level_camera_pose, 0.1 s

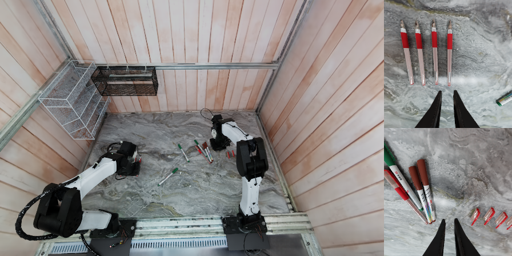R 154 837 509, -1 100 3, 98 0 22, 17. L -314 835 372, -2 97 23, 100 1 2, 22. Camera 889, 0 78 63, 100 0 0
R538709377499600503598500522017 L421709343498597523600501502022

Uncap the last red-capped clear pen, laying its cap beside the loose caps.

R520708378499600505590499544016 L422707344499597524600501502022
